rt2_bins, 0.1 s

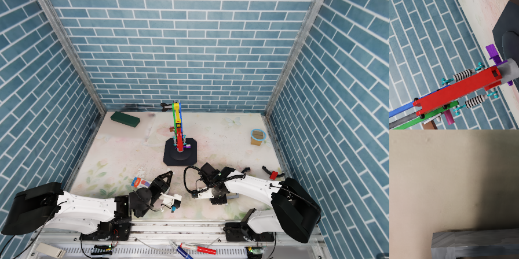R 145 -170 28, 9 2 -100, 99 9 10, 35. L 193 42 150, 84 -50 -20, 3 40 -91, 35. Camera -151 -63 861, 65 -1 -76, 0 -100 1

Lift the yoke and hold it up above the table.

0 128 128 127 128 129 128 158 128 128 128 128 128 128 157
